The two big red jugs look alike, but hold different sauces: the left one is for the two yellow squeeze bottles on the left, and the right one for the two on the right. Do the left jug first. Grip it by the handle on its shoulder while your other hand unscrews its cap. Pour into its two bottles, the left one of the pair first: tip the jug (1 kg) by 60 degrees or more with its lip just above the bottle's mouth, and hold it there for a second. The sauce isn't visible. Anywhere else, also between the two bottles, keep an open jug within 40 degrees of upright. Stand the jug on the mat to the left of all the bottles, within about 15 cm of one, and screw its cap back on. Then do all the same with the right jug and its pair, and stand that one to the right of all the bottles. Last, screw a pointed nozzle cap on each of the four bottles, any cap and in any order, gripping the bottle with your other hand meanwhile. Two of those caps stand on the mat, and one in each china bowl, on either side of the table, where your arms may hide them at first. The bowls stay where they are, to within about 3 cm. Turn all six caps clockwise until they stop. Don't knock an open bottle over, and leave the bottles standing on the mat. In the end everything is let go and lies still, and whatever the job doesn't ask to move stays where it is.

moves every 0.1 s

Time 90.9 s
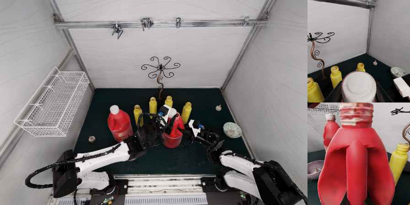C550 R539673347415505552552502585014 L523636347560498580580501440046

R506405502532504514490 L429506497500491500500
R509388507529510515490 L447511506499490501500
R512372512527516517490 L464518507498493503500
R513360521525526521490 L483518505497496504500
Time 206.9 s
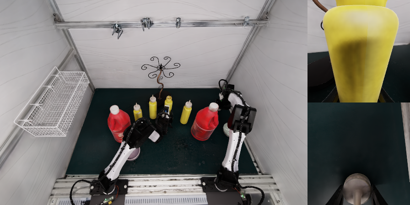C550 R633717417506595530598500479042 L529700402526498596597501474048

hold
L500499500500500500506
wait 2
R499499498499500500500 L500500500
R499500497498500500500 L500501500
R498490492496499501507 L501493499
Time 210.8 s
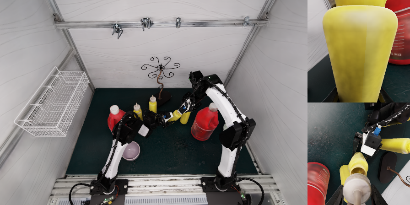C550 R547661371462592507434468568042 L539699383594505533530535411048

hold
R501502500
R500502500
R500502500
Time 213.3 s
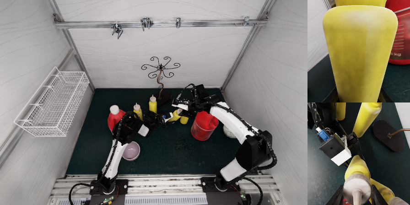C550 R543670373454581537537479591042 L539699383594505533530535411048

R507500513487575524500
R508501511487575524500
R510502509487576525500
R511504507488576524500
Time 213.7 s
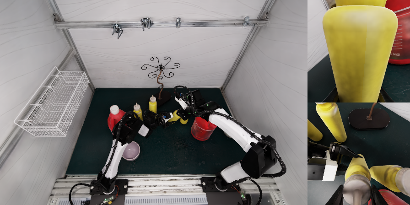C550 R543670373469579552586501551043 L540699383595504532529535411048

R513505505488577524500
R513505503488577524500
R513505501487577523500 L500501502
R513504501487577522500 L500501503
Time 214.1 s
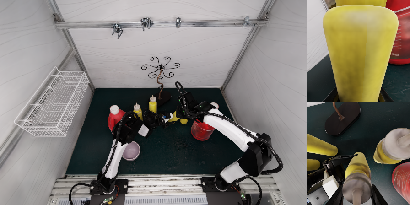C550 R543671372485582556598522495043 L540699382595504532528535411048

R513504500488577520500 L500501503
R513503499489576519500 L499501503
R512502499489575518500 L500500503
R512501501491567515500 L500501502
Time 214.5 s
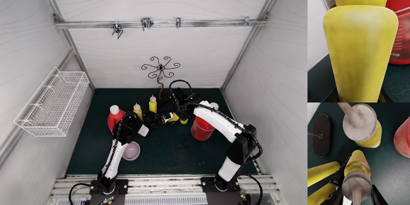C550 R542671372503589545562534429043 L540699383595504532529535411048

R512500503493559512500
R511499506496543507500
R509498508499529504500
R510499507500518500500
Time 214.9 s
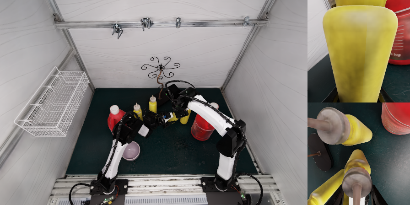C550 R541670372508592537528534410042 L540699383594504533530534411048

R511500507501512498500
R510500507501508497500
R510500507501506496500
R510501507501506496500
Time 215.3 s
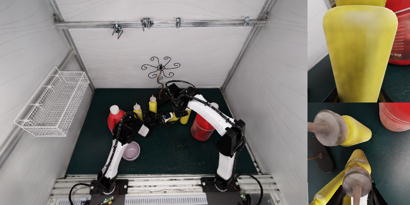C550 R541670373508593537523534409042 L540699383594504534530534411048

R510501507502505495500
R510501506502504495500
R509501506502503495500
R509501505502503495500
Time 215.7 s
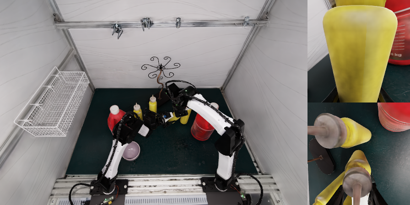C550 R542670373510593537520534408042 L540699383594505534530534411048

R508501505502502496500
R507501504501501497500
R505501503
R502500501
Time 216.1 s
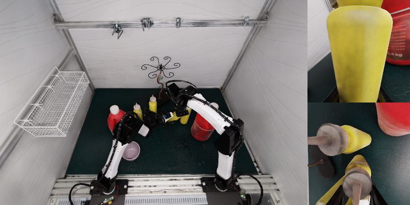C550 R544670374513592537520534408042 L540699384594505534530534411048

hold
R498500500
R498500500
R498500499
R498500499
R498500499
R498500498
R498500498
R498500499
R499500498499499500515
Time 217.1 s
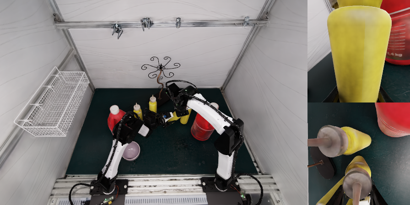C550 R544670374514592537520534408045 L540699383594505533530535411047

R500501497499499500515
R502495493498499499508
R504489489497499499500
R506479486497499500500
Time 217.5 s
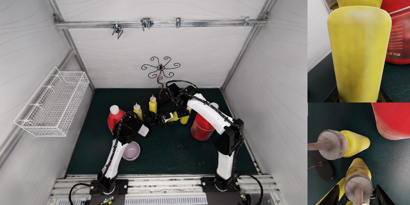C550 R546669374517592537521533408056 L540699383594504532529536411047

R506469485 L500502501
R504452484503499505500 L500494502
R503439482507498508500 L499486503498498500500
R502436477511496511500 L499481506498495498500
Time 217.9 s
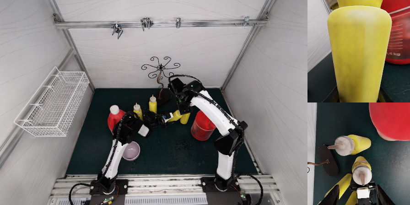C550 R547657372514590541520538410056 L540699383594504533529536411047

R502437471514495513500 L498475510498491496500
R503450470511495511500 L494473516498483492500
R500465475508495509500 L491470521498476489500
R496485486503496505500 L489469525499471487500
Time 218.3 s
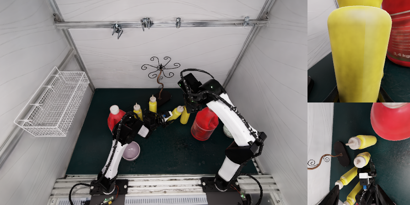C550 R551641364505585552519551416056 L538699386589504545542530414047

R493498493500497503500 L488469526499469486500
R491501495499497502500 L486469527500468485500
R492500496499497503500 L484470526500468485500
R492499496499498503500 L484471525501468484500
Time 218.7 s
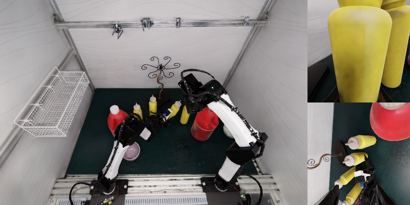C550 R551641364505585552519551416056 L535698392574502567565522428047

R492499496499498503500 L483474523501468484500
R492499496499498503500 L483477522502468484500
R494499497499498503500 L484478522502469483500
R495499498499499503500 L485477523503470483500
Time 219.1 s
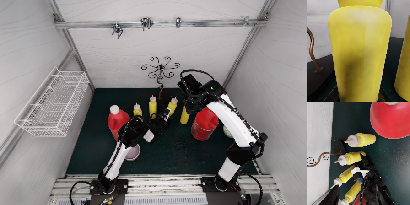C550 R549641363503586552520550416056 L532699396553499585584514448047

R497498499 L485479522503471484500
R498498499 L488480518503475485500
R499498500 L491481514503479486500
L496483509504486489500
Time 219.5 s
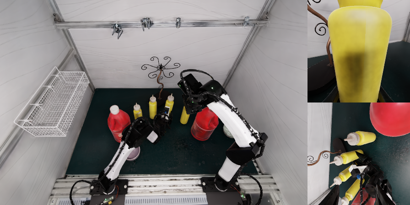C550 R549641363502586551520550416056 L529699400535497594594508466047

L500484506504491490500
L501493504504494492500
L502502503504496494500
L502501502503497495500
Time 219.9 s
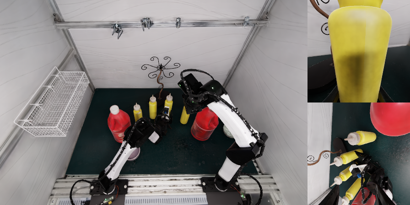C550 R549641363501586551520550416056 L529700401528492596596503472047

L503500501502498497500
L503500500
L503500501
L503500501
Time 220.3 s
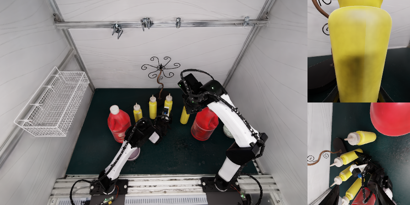C550 R549641363501586551520550416056 L529700401527491596596502473047

L503500501
L503500500
L503500500
L502500500
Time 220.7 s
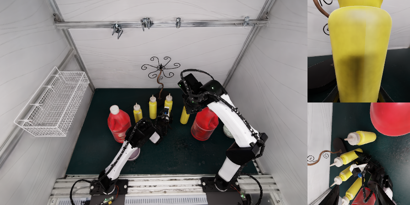C550 R549641363501586551520550416056 L529700402526490596597502474047

hold
hold
hold
L501500500499501500524
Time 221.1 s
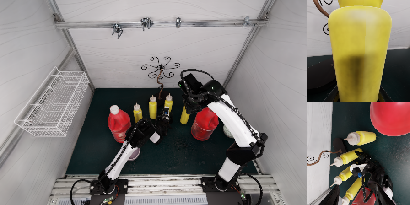C550 R549641363501586551520550416056 L529700402526491596597502474052

L501500500499501500524
L501498500500500499515
L500494499
L500492499502500498500
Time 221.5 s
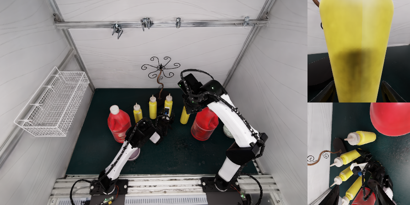C550 R549641363501586551520550416056 L529702402526494596597503474071

L499492500502500498500
L498491500503500498500
L498490500503500497500
L495490493503499497500
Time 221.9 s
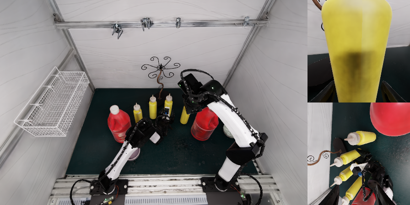C550 R549641363501586551520550416056 L529701402526492596597502474071

L493491486503499497500
L489494473503499498500
L488492464503499498500
L490488468503499498500
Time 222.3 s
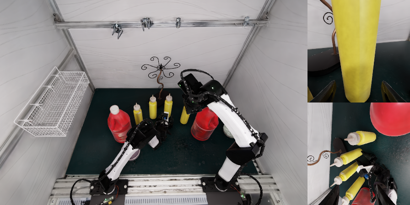C550 R549641363501586551520550416056 L528706394527495596596503473071

L493480478503499497500
L495471491505498495500
L495470498505498495500
L496472501505498495500
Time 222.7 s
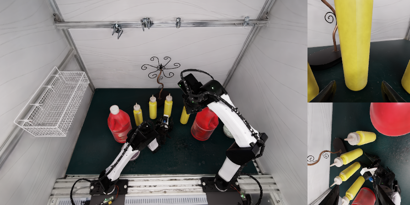C550 R549641363501586551520550416056 L527707389528495596596503472071

L496477500504498496500
L496478500504498497500
L496478500504498497500
L497480501503499497500
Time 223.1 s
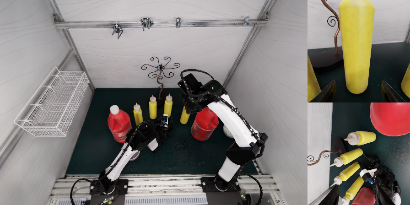C550 R549641363501586551520550416056 L526703389527493596596502473071

L498486501502499498500
L499495500
L499503500
L499505500
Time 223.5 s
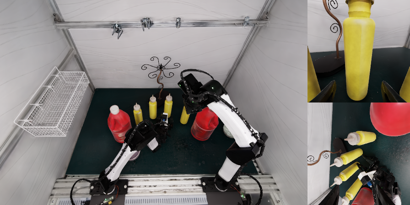C550 R549641363501586551520550416056 L526700389526490596597500474071

L500505500
L500504500
L500504500
L500504500
L500504500
L501504500
L500504500
L500504500
L500503500
L501503500
L500503500
L500502500
hold
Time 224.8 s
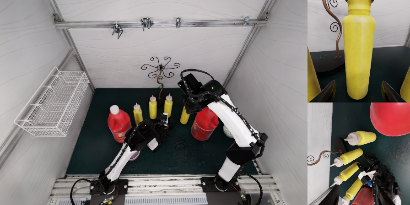C550 R549641363501586551520550416056 L526700389526491596597501474071

hold
hold
hold
hold
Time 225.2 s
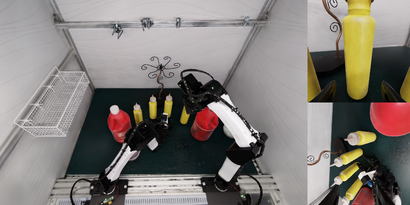C550 R549641363501586551520550416056 L526700389526491596597501474071

hold
hold
hold
hold
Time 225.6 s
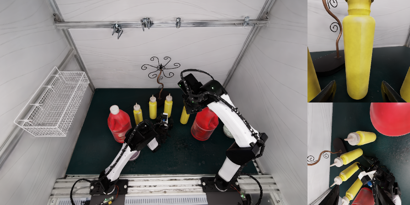C550 R549641363501586551520550416056 L526700389526491596597501474071

done
